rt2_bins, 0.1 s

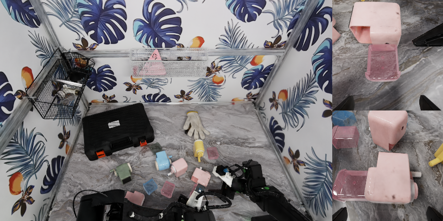R 200 -167 65, 38 72 -59, 88 -47 -1, 92. L 116 -68 58, 60 -35 -72, -51 -86 -1, 76. Camera -96 56 872, 67 -1 -74, -2 -100 0

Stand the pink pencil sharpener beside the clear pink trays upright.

0 128 128 128 128 128 128 0 128 128 128 128 128 128 45
